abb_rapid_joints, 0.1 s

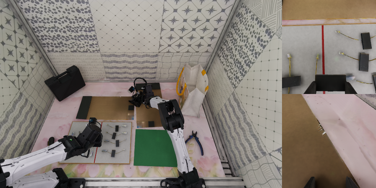R joints 20 145 103 2 -35 -28, 554 -12 15, 40 74 -54, 89 -46 2, 42. L joints -44 64 31 -25 -24 -34, 234 168 90, 61 -7 -79, -6 -100 3, 38. Camera -116 -79 896, 63 0 -77, 0 -100 0
T_ROB_R: MoveAbsJ [19.6,145.2,102.8,2.2,-34.8,-28.5], vmax, fine, tool0;
T_ROB_R: g_MoveTo 41.6;
T_ROB_L: MoveAbsJ [-44.1,64.2,31.3,-24.7,-23.6,-34.0], vmax, fine, tool0;
T_ROB_L: g_MoveTo 38.4;

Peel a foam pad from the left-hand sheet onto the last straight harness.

T_ROB_R: MoveAbsJ [19.7,145.6,102.2,0.5,-33.7,-28.0], vmax, fine, tool0;
T_ROB_R: g_MoveTo 41.5;
T_ROB_L: MoveAbsJ [-44.6,53.6,25.2,-31.9,-23.1,-32.7], vmax, fine, tool0;
T_ROB_L: g_MoveTo 31.7;
